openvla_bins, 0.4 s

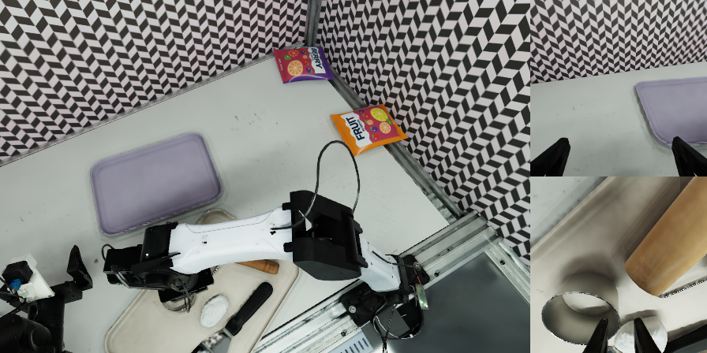R -152 227 732, 1 46 89, 93 -33 16, 23. L -428 164 700, -28 -76 59, 96 -24 15, 92. Camera 804, -1 -47 -88

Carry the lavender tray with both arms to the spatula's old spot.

125 93 134 137 117 125 65 133 125 134 120 125 110 213
